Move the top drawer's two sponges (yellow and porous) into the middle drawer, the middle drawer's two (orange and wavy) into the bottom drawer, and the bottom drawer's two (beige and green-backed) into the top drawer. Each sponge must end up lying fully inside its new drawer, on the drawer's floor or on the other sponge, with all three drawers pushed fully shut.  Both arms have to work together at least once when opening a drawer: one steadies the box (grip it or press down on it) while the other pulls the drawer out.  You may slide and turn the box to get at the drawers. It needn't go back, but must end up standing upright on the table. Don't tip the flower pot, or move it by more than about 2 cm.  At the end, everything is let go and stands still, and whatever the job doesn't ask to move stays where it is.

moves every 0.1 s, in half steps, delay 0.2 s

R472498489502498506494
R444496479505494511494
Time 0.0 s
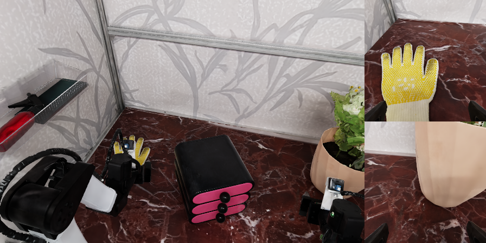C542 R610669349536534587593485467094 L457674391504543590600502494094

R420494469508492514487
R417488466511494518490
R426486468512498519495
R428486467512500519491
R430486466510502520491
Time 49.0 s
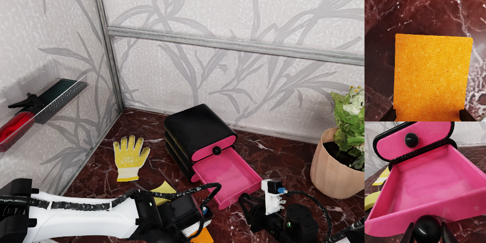C542 R548669349451524584585532541030 L501681321530594517548501412059

L509522502
L506522500
L504522501
L502524499
L502526499
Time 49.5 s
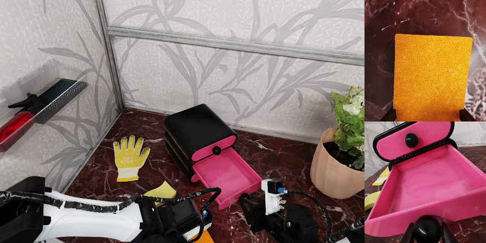C542 R548669349451524584585532541030 L502685321532593518548501412058

L502522499
L502516499
L500512500
L500508500
L498510499
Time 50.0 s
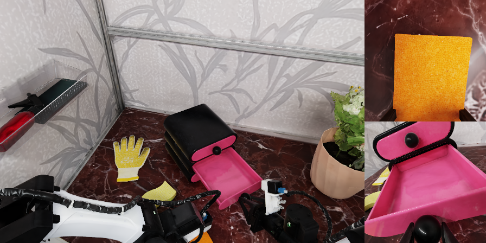C542 R548669349451524584585532541030 L502687321532593518548501412058

L498510499
L498510499
L497508497
L498504499
hold
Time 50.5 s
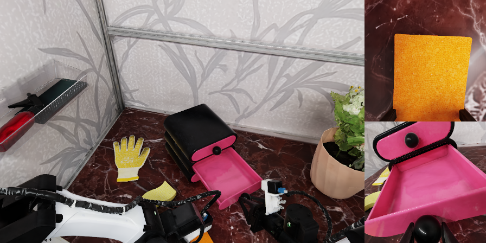C542 R548669349451524584585532541030 L502688321531593518548501412058

hold
hold
L500502500500500500524
L499502498500500500524
L500500500500500500515
hold
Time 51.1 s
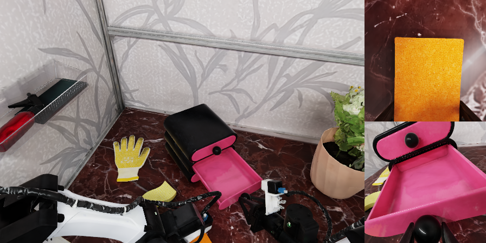C542 R548669349451524584585532541030 L502688321531593518548501413081

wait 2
R500500500500500500522 L500470500
R502500499500500500522 L501440502
R500500500500500500520 L501430502
R502498485 L504410513
R504492472495494497500 L493412519
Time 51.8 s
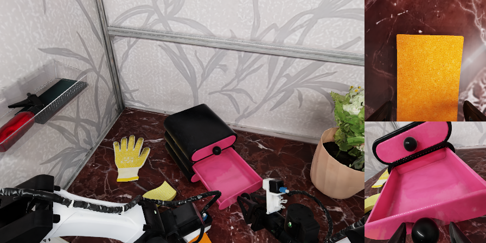C542 R549668350452522585586532540051 L502683321531593518549501413081

R512484461495494497500 L485410521
R510492462493496496500 L484430515
R500476471492492488500 L480412518495504504500
R492458479489490478500 L476392526495506506500
R482432501490490472500 L479362535497504503500
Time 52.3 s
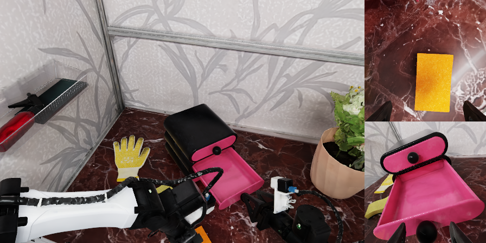C542 R552661347454519587586532539051 L503669326531593520550502414081

R471422521490490467500 L479352535496506501500
R462474540483492472500 L473384521493508506500
R453530545474492476500 L469416509490510509500
R453562547472494481500 L470444498489510512500
R451562554477494484500 L477468492490510509500
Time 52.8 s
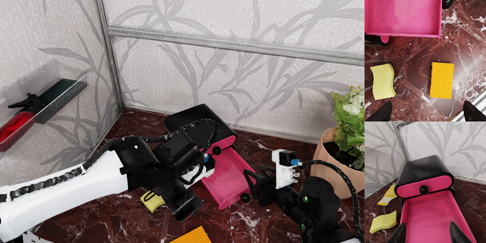C542 R548639356454517587588521543051 L502642336534591523552503415081

R450536556486494489500 L485482490491508505500
R453518551491494492500 L488492487492506502500
R458524541493494492500 L493494490494506502500
R463534530491494492500 L498490494
R467544522491494492500 L499490496
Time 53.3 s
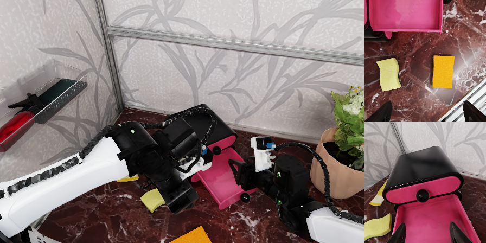C542 R541644368454525585589521542051 L499639336530593520550502413081

R472538512492494494500 L501490498
R474530510494494495500 L499492498
R473520508499494496500 L501496498
R474518510499494496500
R473520508499494496500
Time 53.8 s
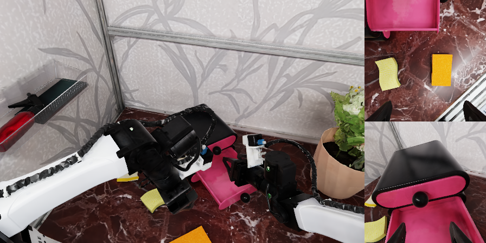C542 R539649373455528585589520541051 L499638335530594518548501412082

R473520508499494496500
R473520508499494496500
R473518508499494496500
R476516503497494497500
R479512498497494497500
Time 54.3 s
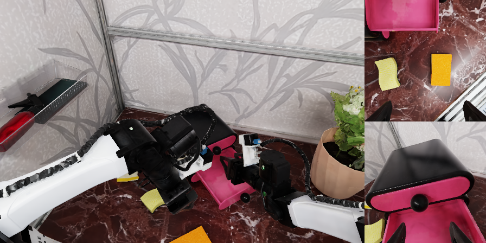C542 R537651375455528585589520540051 L499638335531594517548501412082

R480510495497494497500
R482510495497494497500
R482512495497494497500
R481512493497492497500
R484512494497494497500
R488512495497496497500
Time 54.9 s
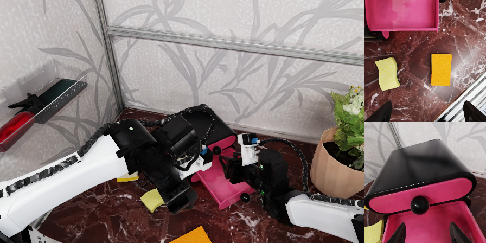C542 R536651376455528585589520541051 L499638335531594517548501412082

R495510497
R498508499
R501506498
R501504498
hold
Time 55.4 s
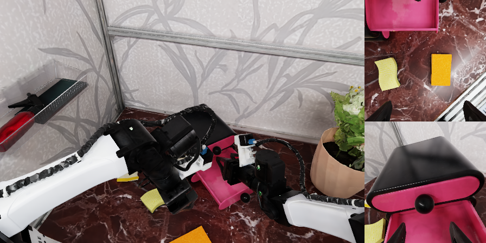C542 R535652375454529584589519542051 L499638335531594517548501412082

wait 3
R489504512500496500500
R481508522
R480510525
R480510523
R480506518
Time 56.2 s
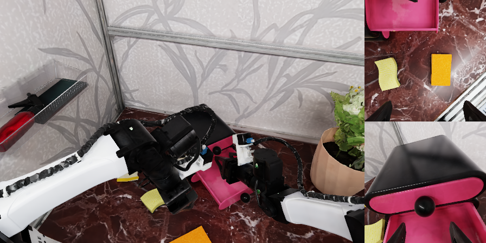C542 R533653378453530583588519543051 L499638335531594517548501412082

R483500520
R489500514
R491502513
R491504513
R488504516
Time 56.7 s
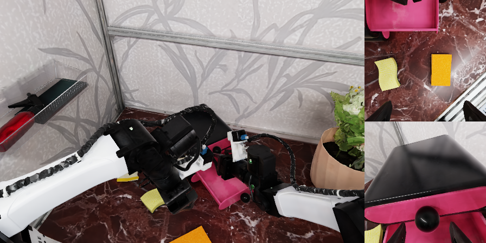C542 R531654381452530583588519544051 L499638335531594517548501412082

R488504516
R491504511
R493504506
R497504503
R499504502
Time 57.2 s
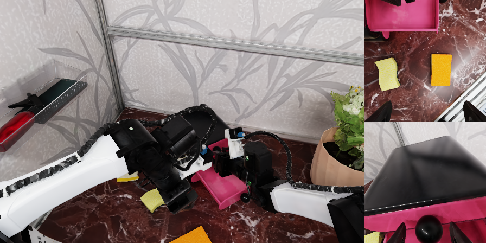C542 R529654384452530583588519544051 L499638335531594517548501412082

R499502502
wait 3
R501502502500500500460
R501500502500500500460
R500500500501498502466
R498498501501498502470
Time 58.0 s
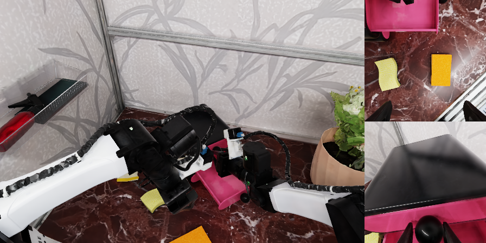C542 R529655384453530583588519543030 L499638335531594517548501412082

R498498501501498502470
R498498501501498502470
R514498475
R529500448
R530500447
R534500430
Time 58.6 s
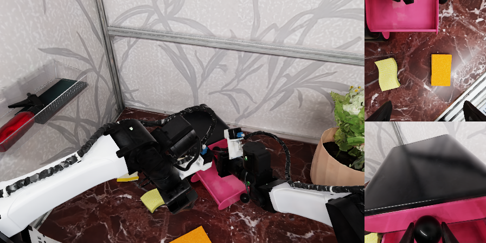C542 R530655382453529583588519543030 L499638335531594517548501412082

R536500425
R542502417
R546502414
R548502413
R546502416
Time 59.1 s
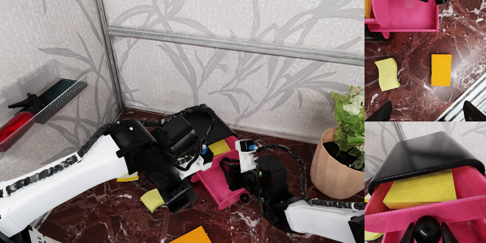C542 R537655370453529583588519543030 L499638335531594517548501412082

R543502425
R535502435
R530502445
R526502453
R520500463
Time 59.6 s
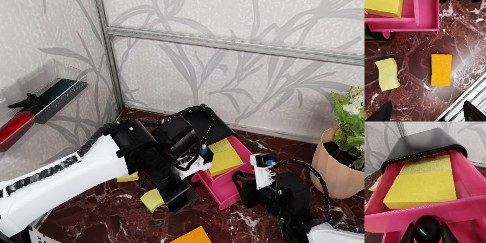C542 R544655357452529583588519544030 L499638335531594517548501412082

R518500468
R518500468
R518500468
R518500468
R516500470
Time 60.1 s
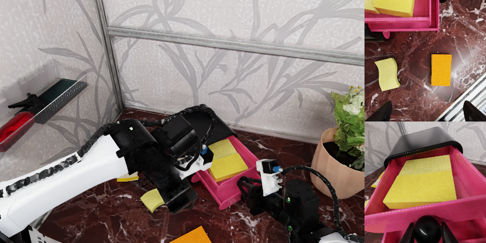C542 R546655353452529583588519544030 L499638335531594517548501412082

R516500470
R513500473
R510500478
R510500483
R508500485
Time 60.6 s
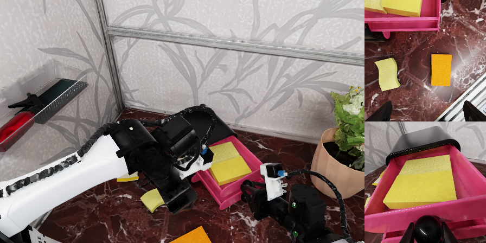C542 R548655351452529583588519544030 L499638335531594517548501412082

R508500485
R507500488
R502500493
hold
hold
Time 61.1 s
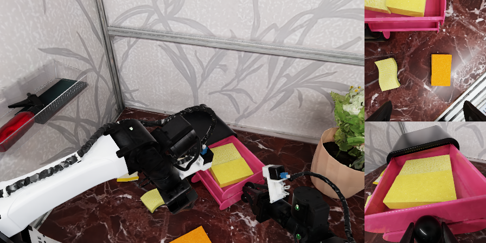C542 R549655349452529582587519545030 L499638335531594517548501412082

hold
L522500519
L546500537501500498500
L544502535
L550506542
L553502547
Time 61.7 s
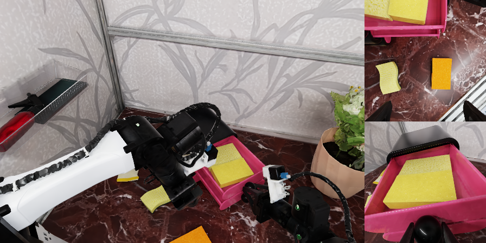C542 R549655349452529582587519545030 L505638339531593518548501412082

L567498559503498495500
L570502563
L567504559
L569502559
L569504559501502496505
